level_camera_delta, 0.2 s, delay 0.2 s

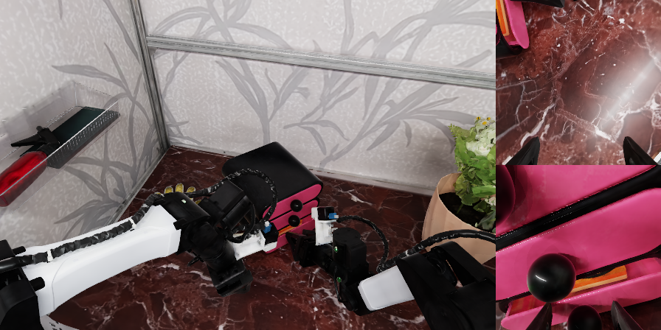R 132 710 521, -51 31 80, 85 35 40, 51. L -20 622 362, 33 93 14, 37 1 -93, 70. Camera 760, 0 66 75, 100 0 0

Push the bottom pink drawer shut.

R488516508495499499501 L496500494499502500501
